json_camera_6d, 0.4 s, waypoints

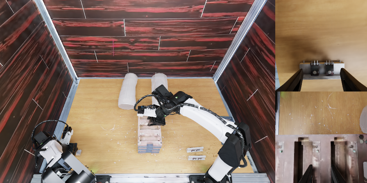R 64 160 777, -50 55 67, 1 -77 64, 28. L -377 325 828, 2 35 94, 100 2 -3, 61. Camera 890, -1 -63 -78
{"right": {"position": [0.064, 0.160, 0.777], "rotation": [-0.869, -0.325, -0.374, 0.010, -0.766, 0.643], "gripper": 0.028}, "left": {"position": [-0.377, 0.325, 0.828], "rotation": [0.028, -0.938, 0.346, 0.999, 0.019, -0.029], "gripper": 0.061}}

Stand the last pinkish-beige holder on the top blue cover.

{"right": {"position": [0.066, 0.160, 0.779], "rotation": [-0.874, -0.320, -0.366, 0.014, -0.770, 0.638], "gripper": 0.000}, "left": {"position": [-0.376, 0.328, 0.829], "rotation": [0.026, -0.936, 0.352, 0.999, 0.015, -0.032], "gripper": 0.062}}
